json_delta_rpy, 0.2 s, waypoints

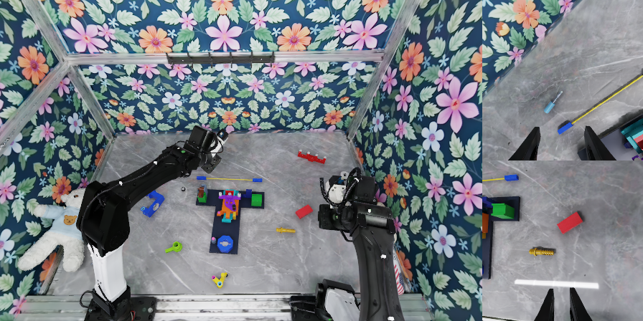R 218 -306 179, 45 18 -88, 0 -98 -20, 16. L 475 53 163, 66 -16 -73, -57 -74 -36, 45. Camera -119 -67 883, 62 1 -78, 0 -100 -1

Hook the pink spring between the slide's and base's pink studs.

{"right": {"position": {"x": -0.1, "y": 0.0, "z": -0.1}, "rotation": {"roll": 0.0, "pitch": 0.1, "yaw": 0.0}, "grip": 0.16}, "left": {"position": {"x": 3.6, "y": 41.3, "z": -16.2}, "rotation": {"roll": 7.0, "pitch": 10.9, "yaw": -0.4}}}
